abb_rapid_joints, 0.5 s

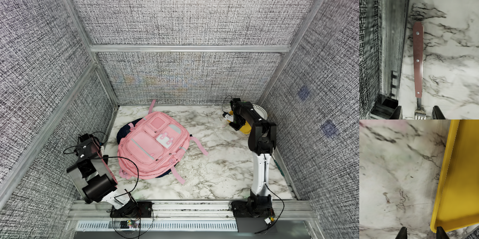R joints 1 136 117 -66 16 -41, 482 -338 54, 10 -28 -95, 64 -72 28, 29. L joints 40 90 56 -49 -13 30, 195 514 67, -6 25 -97, 17 -95 -25, 30. Camera -127 65 886, 64 0 -77, 0 -100 0
T_ROB_R: MoveAbsJ [1.4,135.6,116.5,-65.7,16.2,-40.7], vmax, fine, tool0;
T_ROB_R: g_MoveTo 29.0;
T_ROB_L: MoveAbsJ [39.9,90.0,55.9,-49.3,-13.2,29.7], vmax, fine, tool0;
T_ROB_L: g_MoveTo 29.9;

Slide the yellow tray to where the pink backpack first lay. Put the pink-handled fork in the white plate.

T_ROB_R: MoveAbsJ [1.3,134.9,116.7,-61.0,16.0,-39.7], vmax, fine, tool0;
T_ROB_R: g_MoveTo 28.2;
T_ROB_L: MoveAbsJ [39.9,90.0,55.8,-49.2,-13.2,29.7], vmax, fine, tool0;
T_ROB_L: g_MoveTo 30.3;
